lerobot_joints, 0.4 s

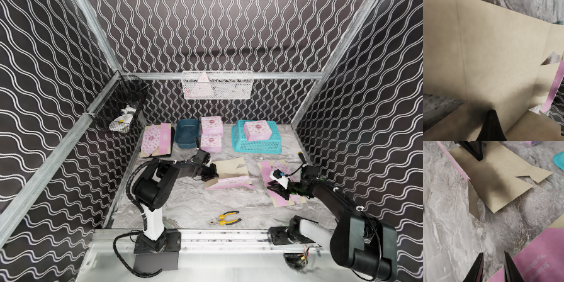R joints -20 66 27 -39 -50 -73, 210 -246 76, 38 68 -63, 85 -52 -5, 22. L joints -31 111 57 -6 31 -47, 313 20 14, 10 -65 -75, 11 -75 66, 0. Camera -60 72 799, 63 -3 -78, -5 -100 0
{"right_j1.pos": -20.2, "right_j2.pos": 66.3, "right_j3.pos": 26.8, "right_j4.pos": -39.5, "right_j5.pos": -50.1, "right_j6.pos": -72.9, "right_grip.pos": 23, "left_j1.pos": -31.1, "left_j2.pos": 111.4, "left_j3.pos": 56.7, "left_j4.pos": -5.8, "left_j5.pos": 30.5, "left_j6.pos": -47.2, "left_grip.pos": 0}

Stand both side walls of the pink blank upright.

{"right_j1.pos": -14.7, "right_j2.pos": 78.6, "right_j3.pos": 38.3, "right_j4.pos": -40.6, "right_j5.pos": -41.6, "right_j6.pos": -50.8, "right_grip.pos": 30, "left_j1.pos": -31.1, "left_j2.pos": 111.6, "left_j3.pos": 56.6, "left_j4.pos": -7.1, "left_j5.pos": 30.1, "left_j6.pos": -46.9, "left_grip.pos": 0}
